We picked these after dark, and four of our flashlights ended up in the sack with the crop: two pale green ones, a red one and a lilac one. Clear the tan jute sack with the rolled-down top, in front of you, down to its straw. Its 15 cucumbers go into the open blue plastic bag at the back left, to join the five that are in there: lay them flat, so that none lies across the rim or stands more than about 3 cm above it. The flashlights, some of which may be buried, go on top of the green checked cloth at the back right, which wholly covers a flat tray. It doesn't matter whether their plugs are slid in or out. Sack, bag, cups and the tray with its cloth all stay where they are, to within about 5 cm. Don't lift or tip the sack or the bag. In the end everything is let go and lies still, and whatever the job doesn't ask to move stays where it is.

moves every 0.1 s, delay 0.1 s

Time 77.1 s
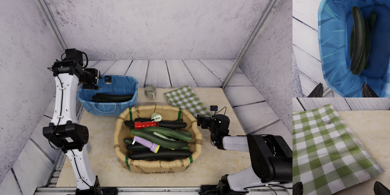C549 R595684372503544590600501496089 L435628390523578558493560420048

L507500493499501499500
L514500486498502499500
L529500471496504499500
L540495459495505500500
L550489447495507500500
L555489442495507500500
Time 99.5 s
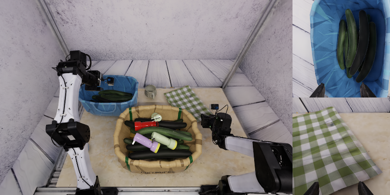C549 R593676371500545590600500499047 L437632390524582552493555417043

R478442481486482494500
R475447475482480493500
R472453470479479493500
R468456466478478493500
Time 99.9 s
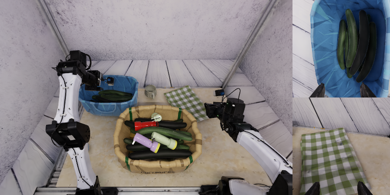C549 R589648371490545589599495514046 L437632390524582553493555417043

R465457462478478493500
R457464454478478493500
R451473449478478493500
R444494443477479492500
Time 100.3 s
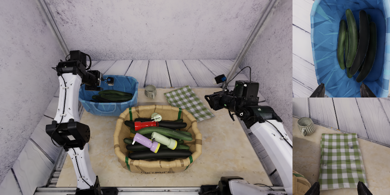C549 R578626363477555580593490534046 L437632390524582553493555417043

R442505439477480492500
R442514438479482491500
R446515441481485490500
R449515444483487490500
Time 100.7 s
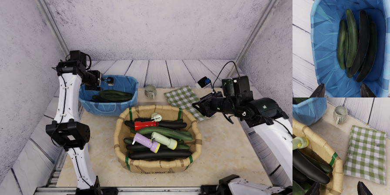C549 R555622346461568562580492559046 L437632390524582553493555417043

R450513447485488491500
R451512448486489491500
R451510449487489491500
R453508452488490491500
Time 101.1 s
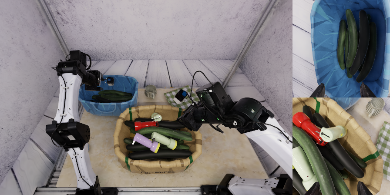C549 R534624328456578543565495576046 L437632390524582553493556417043

R455507455489491491500
R462507461490493492500
R469507466491494493500
R480506474493496494500
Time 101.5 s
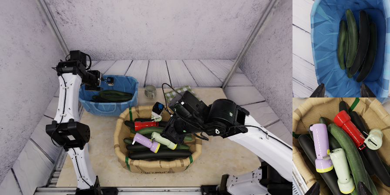C549 R516625314455585528552499586046 L437632390524582553493556417043

R486504479495497494500
R495503487497499495500
R501503492498500496500
R505504496498501496500
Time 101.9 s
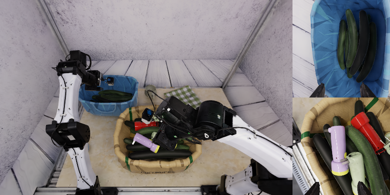C549 R510626308456587523547501588046 L437632390524582553493556417043

R505503497499501497500
R504502497499501497500
R504502498
R503502498
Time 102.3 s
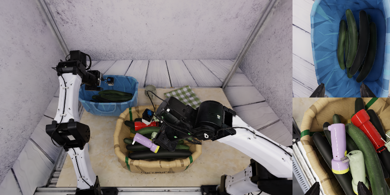C549 R511626308457588522548501588046 L437632390524582553493556417043

R502502499
R501502499
hold
hold
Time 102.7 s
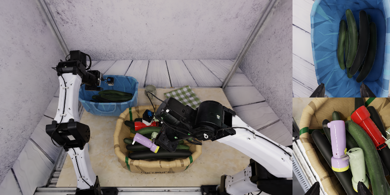C549 R511627307459589522548501588046 L437632390524582553493556417043

hold
R506505500505499499500
R512511500510498497500
R522519499516497496500
R528517501522496496500
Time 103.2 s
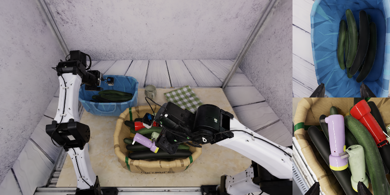C549 R514631307463590525548495588046 L437632390524582553493556417043

R529515504525495497500
R526514508527494498500
R516518515523496498500
R508521519518497499500
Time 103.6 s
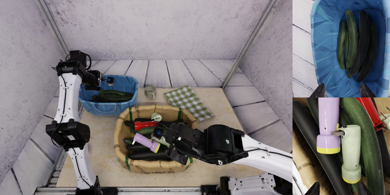C549 R524640305467586540542475587046 L437632390524582553493556417043

R495521524513498501500
R488522525508499503500
R486517525506499504500
R486515523505499504500
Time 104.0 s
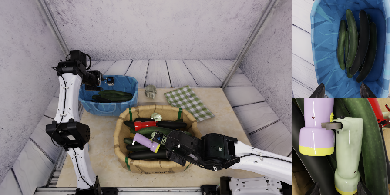C549 R524648310469582548539465585046 L437632390524582553493556417043

R487515517503498503500
R489514514502498502500
R491511511
R493510509
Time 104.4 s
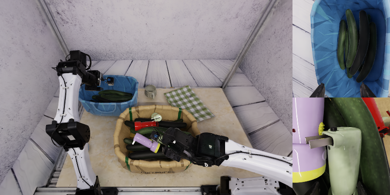C549 R521652314467580550540464584046 L437632390524582553493556417043

R496508506
R498506504
R499505503
R500505502
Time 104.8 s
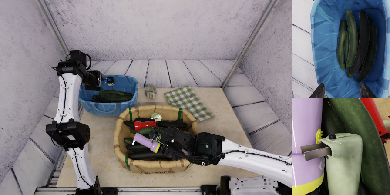C549 R520654316466579551540464584046 L437632390524582553493556417043

R500504501
R500502501
hold
hold
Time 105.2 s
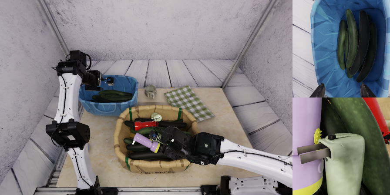C549 R520655316466580550539464584046 L437632390524582553493556417043

hold
hold
R500499499500500500494
R500499499500500500494
R500500499500500500487
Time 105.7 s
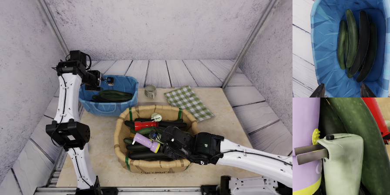C549 R520655317466579551540463584042 L437632390524582553493556417043

R500500498499500500487
R500501497499500500487
R500501498499500500487
R500501498499500500494
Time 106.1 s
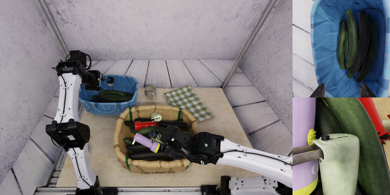C549 R520655317466579551540463584036 L437632390524582553493556417043

R500500498499500500494
R500494498499500500494
R500488498499500500504
R500477498
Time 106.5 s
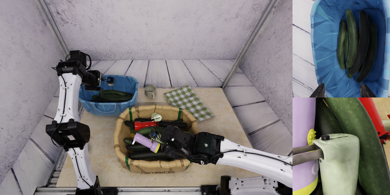C549 R520654317466579551540463584036 L437632390524582553493556417043

R500467499
R499455501
R499449502
R500449502
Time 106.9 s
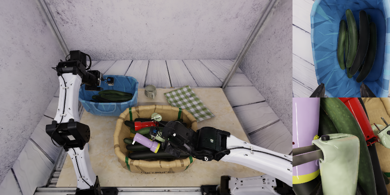C549 R520645316465580549539465585036 L437632390524582553493556417043

R502453502
R503465501
R504474501
R504486501
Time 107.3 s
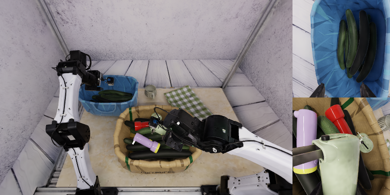C549 R519630316464579549540465585036 L437632390524582553493556417043

R502492502
R500494503
R498493504503501501500
R497492504503501502500
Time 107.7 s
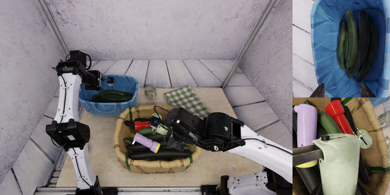C549 R521630316467582548539465586036 L437632390524582553493556417043

R496491504503501502500
R497491504503501502500
R498494504503501502500
R500497504
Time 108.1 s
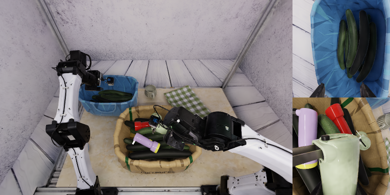C549 R520628316466581548539465585036 L437632390524582553493556417043

R500498503
R500499502
hold
hold
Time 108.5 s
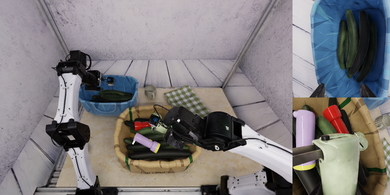C549 R520628317466580550540464584036 L437632390524582553493556417043

hold
hold
hold
hold
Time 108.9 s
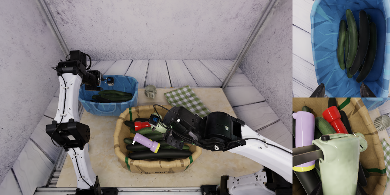C549 R519628317466579550540464584036 L437632390524582553493556417043

hold
hold
hold
hold
hold
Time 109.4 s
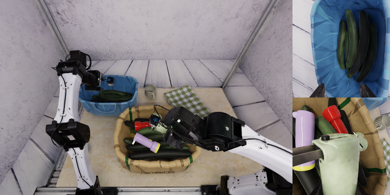C549 R520628317466579550540464584036 L437632390524582553493556417043

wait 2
R506500508499502499500
R512500516497503499500
R524501530494506499500
R533500541492508499500
R540499549490509499500
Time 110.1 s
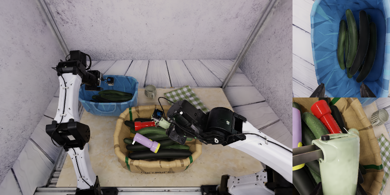C549 R525628323470581551546466582036 L437632390524582553493556417043

R541500553488509499500
R541505556485508498500
R541508555484507498500
R541509554483506498500
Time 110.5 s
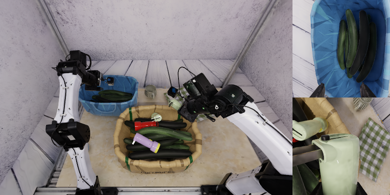C549 R541626344479585549561472574036 L437632390524582553493556417043

R542509552483506499500
R542509551486506501500
R544511550489507502500
R541520545491507503500
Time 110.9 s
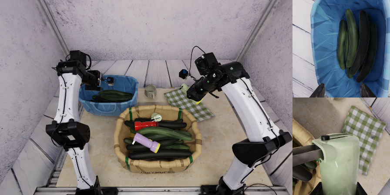C549 R557626367486589544571478567036 L437632390524582553493556417043

R538526543492507503500
R530544535488507502500
R524555532486508502500
R517571522480509502500
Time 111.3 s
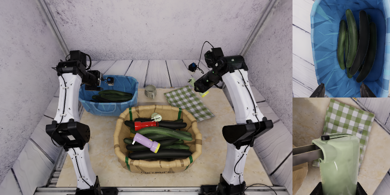C549 R571633382491591540579482558036 L437632390524582553493556417043

R511579517477511502500
R509586513476514502500
R508591510476516502500
R509588507480516502500
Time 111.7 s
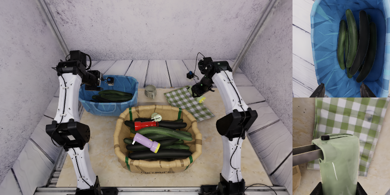C549 R575656389495597522585492553036 L437632390524582553493556417043

R510583506483517501500
R509571505489512501500
R506562505494508501500
R505550502496505502500
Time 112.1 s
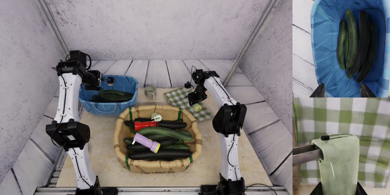C549 R577679391498600508591499542036 L437632390524582553493556417043

R504540502498503502500
R503528504500503502500
R503525502499502502500
R502520499498502502500
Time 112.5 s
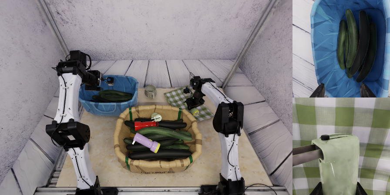C549 R578691392498600508591499540036 L437632390524582553493556417043

R502518497497502502500
R502515495496502502500
R503511493495502502500
R503510492495502502500
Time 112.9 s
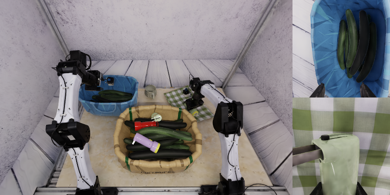C549 R577694393498599510592498540036 L437632390524582553493556417043

R503510491494502501500
R503509491494502501500
R503509491494502501500
R503508492495501501500
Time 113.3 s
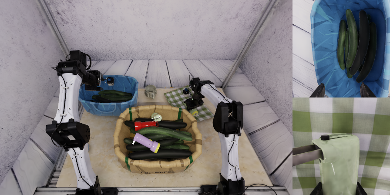C549 R578694393498599510592498540036 L437632390524582553493556417043

R502508493495501501500
R500507494496500501500
R498505496
R497501499
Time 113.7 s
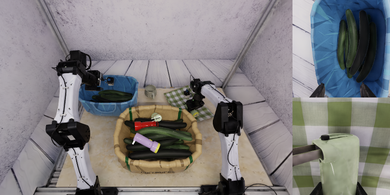C549 R579696391498600506592500539036 L437632390524582553493556417043

R498498501
R498498502
R499498502
R499498502
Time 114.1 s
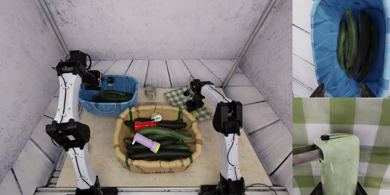C549 R579697391497600505592501539036 L437632390524582553493556417043

R499498502
R499498502
hold
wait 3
R500500500500500500514
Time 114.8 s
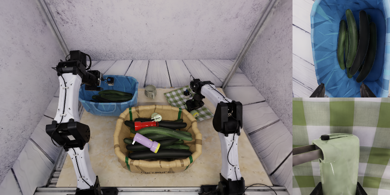C549 R579696391497600506592501539036 L437632390524582553493556417043

R501500500500500500512
R501500500500500500508
hold
hold
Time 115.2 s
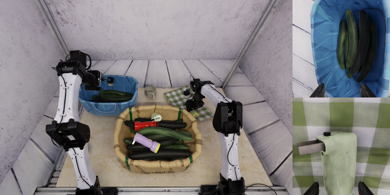C549 R579696391497600506592501539048 L437632390524582553493556417043

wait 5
R500493499
R500486499
R499472498
R499463497
R496452490500498501500
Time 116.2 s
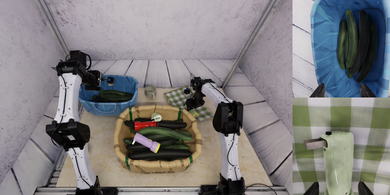C549 R578691392497600507592500538048 L437632390524582553493556417043

R493446483500496501500
R488435475500493502500
R483419473503490503500
R478406472510487505500
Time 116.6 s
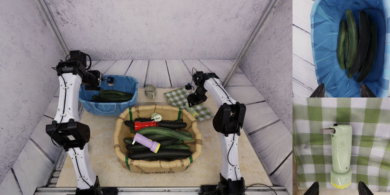C549 R577678390495600507591501540048 L437632390524582553493556417043

R476403468515486506500
R475408461516485506500
R473413462518485507500
R465428457515485507500
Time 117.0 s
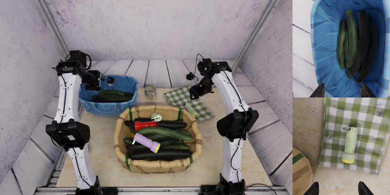C549 R571649383488597522586499551048 L437632390524582553493556417043

R459441451511485506500
R452459444506485505500
R449470439503486505500
R448483434499488504500
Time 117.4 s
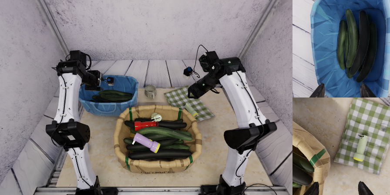C549 R558631368478593531577497564048 L437632390524582553493556417043

R449487435497490504500
R449490436497491503500
R451492437498492503500
R453494435498493502500
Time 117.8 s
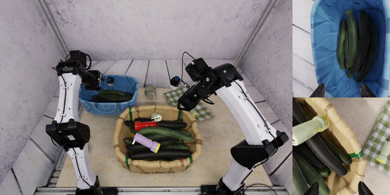C549 R539628347471593523565501576048 L437632390524582553493556417043

R455493436500494501500
R456491440502495502500
R458493443503496502500
R464494452504498502500
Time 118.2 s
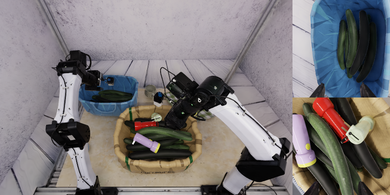C549 R522627324468593516553504585048 L437632390524582553493556417043

R469493461505499504500
R477492474506501504500
R482492482506502505500
R490492493505503504500
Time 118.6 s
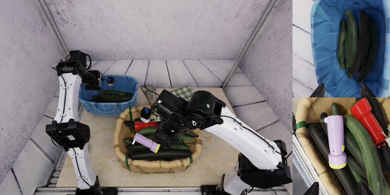C549 R511627309466593515547503588048 L437632390524582553493556417043

R495493500504504504500
R499493504504504503500
R499493504504503503500
R499493503503502503500
